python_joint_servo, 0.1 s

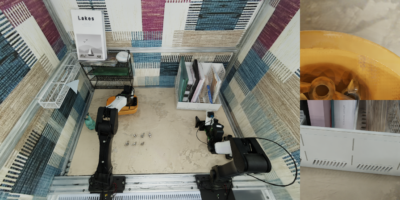R joints -2 86 13 60 -1 -3, 368 -316 98, 97 -2 -26, -1 -100 4, 89. L joints -10 133 104 -29 6 -10, 558 188 26, 48 -19 -86, -8 -98 17, 18. Camera -104 64 904, 62 -1 -79, -2 -100 0
right.servo_j([-0.043, 1.507, 0.232, 1.040, -0.024, -0.044])
right.gripper.move(0.089)
left.servo_j([-0.181, 2.319, 1.809, -0.503, 0.099, -0.173])
left.gripper.move(0.018)

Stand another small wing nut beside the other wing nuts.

left.servo_j([-0.179, 2.320, 1.810, -0.505, 0.105, -0.165])
left.gripper.move(0.000)
